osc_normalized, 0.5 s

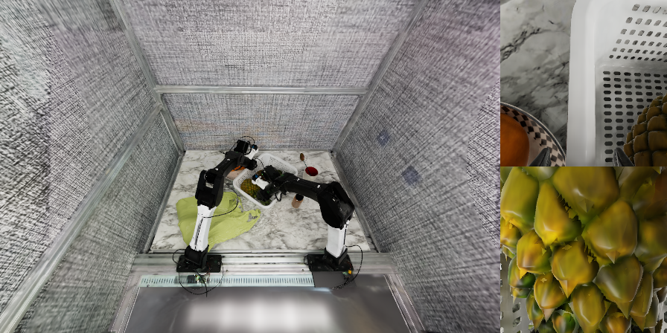R 333 2 60, 17 39 -90, 75 -64 -14, 50. L 536 48 97, 41 -48 -77, -62 -77 15, 44. Camera -132 79 882, 64 -1 -77, -1 -100 1

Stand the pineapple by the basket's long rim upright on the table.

[0.002, 0.000, -0.001, 0.000, 0.000, 0.000, -0.08, -0.001, 0.000, -0.002, 0.000, 0.000, 0.000, 0.05]
